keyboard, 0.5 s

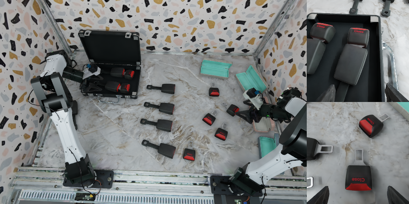R 426 756 411, -56 68 48, 66 1 75, 76. L -271 751 549, 80 60 4, 4 1 -100, 66. Camera 823, 0 86 51, 100 0 0

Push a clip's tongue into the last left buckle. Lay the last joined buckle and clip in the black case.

L> a25 f4 s32 k1 q21 z10
